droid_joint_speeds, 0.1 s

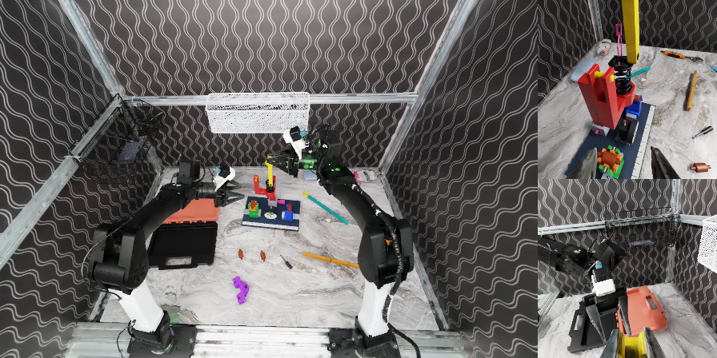R joints 15 111 98 10 -69 0, 449 -26 362, 11 99 -2, 99 -12 -8, 19. L joints -9 105 79 -16 60 38, 423 91 223, 23 -91 -34, -97 -25 0, 46. Camera -82 -44 870, 66 4 -75, 3 -100 -3

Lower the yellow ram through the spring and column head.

[0.01, 0.05, 0.04, -0.02, -0.01, -0.04, 1.00, 0.00, 0.03, 0.02, 0.03, 0.02, -0.02, 0.51]
